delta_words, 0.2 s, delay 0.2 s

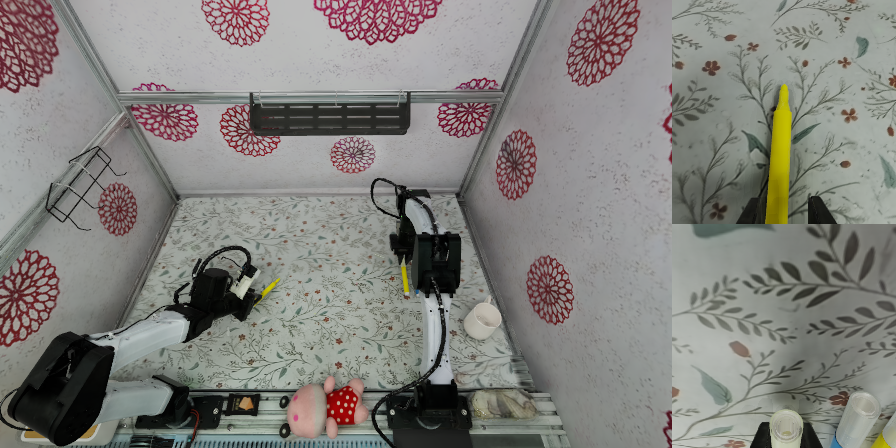R 211 849 551, 0 98 -20, 100 0 -2, 15. L -252 823 416, 42 70 58, 81 0 -58, 26. Camera 875, -1 77 64, 100 1 0

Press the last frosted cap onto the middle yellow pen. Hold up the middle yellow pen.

R right 2 down 9 tipnear 1 ccw 1 open 14 L right 0 tipaway 0 open 1
